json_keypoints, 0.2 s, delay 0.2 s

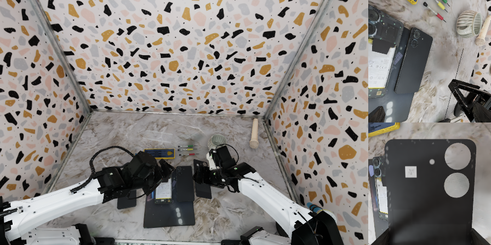R 242 -137 104, 30 42 -86, 2 -90 -43, 78. L 222 23 164, 46 -53 -71, 34 -64 69, 94. Camera -99 -40 831, 68 -1 -74, 1 -100 3
{"right": {"points": [206.5, -187.4, 207.1, 241.2, -92.6, 125.7, 243.6, -181.2, 82.9]}, "left": {"points": [167.3, 86.8, 249.8, 241.6, -13.3, 203.8, 203.1, 59.7, 124.7]}}

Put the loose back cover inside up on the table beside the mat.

{"right": {"points": [202.0, -186.8, 165.4, 239.2, -135.7, 54.4, 244.4, -222.8, 50.4]}, "left": {"points": [205.6, 70.6, 242.3, 247.2, -20.0, 154.4, 218.9, 82.0, 110.5]}}
